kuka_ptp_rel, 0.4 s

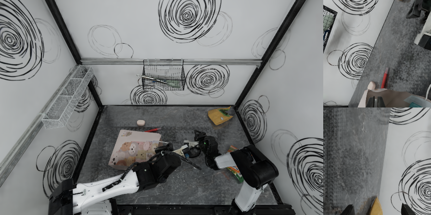R joints 20 105 32 53 5 -89, 421 -166 82, 91 24 -35, 33 12 94, 52. L joints -68 74 54 -12 -46 34, 255 22 253, 89 -26 -38, -46 -41 -79, 4. Camera -75 64 892, 67 0 -74, 0 -100 1

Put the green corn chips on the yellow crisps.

R: PTP_REL {A1 1.83, A2 -2.14, A3 -2.67, A4 0.65, A5 -9.05, A6 -2.92}
R: GRIP(52.4)
L: PTP_REL {A1 0.00, A2 0.00, A3 0.04, A4 -0.05, A5 0.00, A6 0.00}
L: GRIP(0.0)
